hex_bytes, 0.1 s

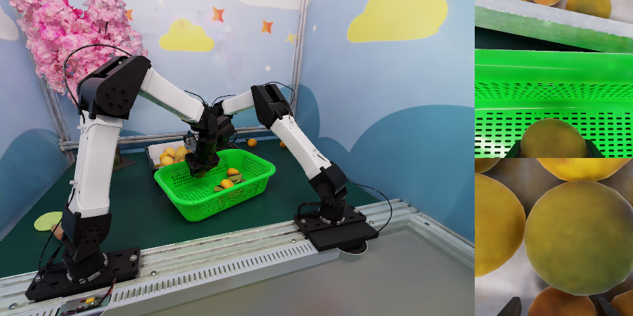R -94 406 889, -17 97 14, 88 8 47, 56. L -137 359 685, -28 85 44, 79 -6 61, 47. Camera 432, 0 40 91, 100 0 0

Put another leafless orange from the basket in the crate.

7FB7EB7F78077FD8015C685981B7677A47B688C91C
